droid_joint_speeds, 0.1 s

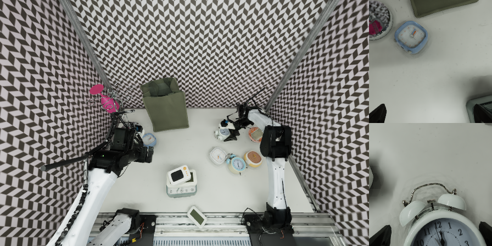R joints 1 143 120 -68 -42 -101, 474 -179 42, -4 67 -74, 98 16 9, 92. L joints -9 59 59 -55 1 0, 264 268 210, 55 -8 -83, -15 -99 0, 93. Camera -42 65 794, 63 1 -78, 0 -100 -1

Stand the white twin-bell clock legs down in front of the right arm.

[-0.01, -0.01, -0.03, 0.00, -0.02, -0.01, 0.00, 0.00, 0.00, 0.00, 0.00, 0.00, 0.00, 0.00]
